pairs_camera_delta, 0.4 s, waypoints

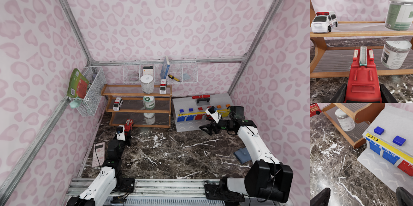R 310 125 798, -64 5 77, 65 -50 57, 88. L -190 188 863, 14 -60 79, 99 6 -14, 42. Camera 898, -5 -67 -74

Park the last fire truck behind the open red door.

R: position x=-53 y=+23 z=-16 rotation rx=+5.2 ry=-13.8 rz=-5.5 grip=+1 | L: position x=+34 y=-4 z=-24 rotation rx=+2.2 ry=+9.5 rz=+11.3 grip=-42
